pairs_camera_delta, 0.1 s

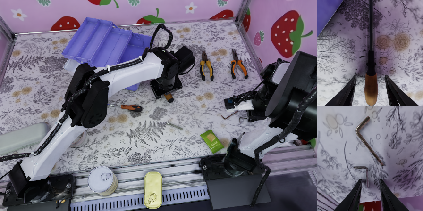R 345 36 766, 1 48 87, 8 -87 48, 39. L 28 -59 818, 1 25 97, 90 -42 10, 60. Camera 697, 0 -50 -86

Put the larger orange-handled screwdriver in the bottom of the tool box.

R: position x=-1 y=+5 z=-2 rotation rx=-1.2 ry=-0.1 rz=+0.0 grip=-1 | L: position x=-1 y=-1 z=-1 rotation rx=+0.0 ry=-0.2 rz=+0.0 grip=+1
